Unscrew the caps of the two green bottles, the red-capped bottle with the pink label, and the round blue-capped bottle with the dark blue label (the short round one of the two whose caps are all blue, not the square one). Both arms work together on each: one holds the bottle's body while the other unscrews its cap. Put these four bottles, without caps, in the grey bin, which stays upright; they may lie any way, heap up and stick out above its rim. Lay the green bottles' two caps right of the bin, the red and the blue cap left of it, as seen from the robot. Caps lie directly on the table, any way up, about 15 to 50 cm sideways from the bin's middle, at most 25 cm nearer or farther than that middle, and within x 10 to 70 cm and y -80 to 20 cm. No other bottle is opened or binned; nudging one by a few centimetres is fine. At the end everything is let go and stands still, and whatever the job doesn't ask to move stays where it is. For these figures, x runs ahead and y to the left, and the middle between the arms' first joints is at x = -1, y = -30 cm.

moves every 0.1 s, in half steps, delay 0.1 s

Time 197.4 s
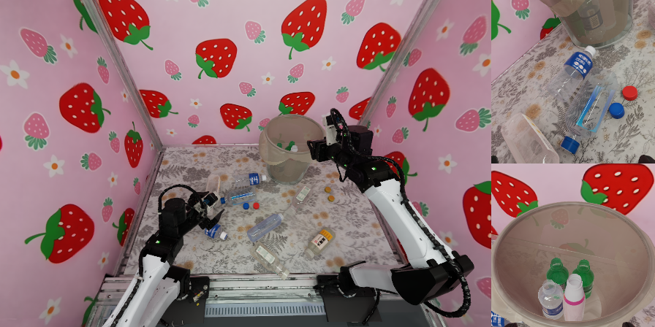C550 R565627385475538589596501526065 L473667344556534575565538434087

hold
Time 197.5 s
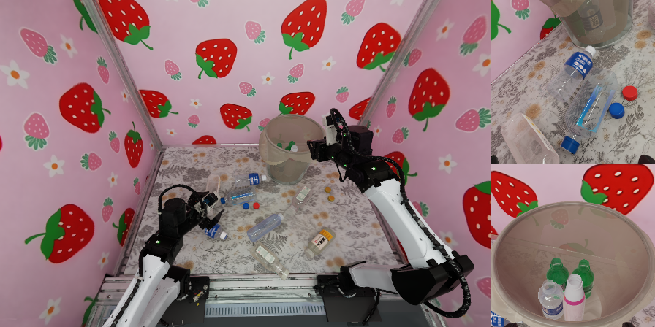C550 R565627385475538589596501526065 L473667344556534575565538434087

done
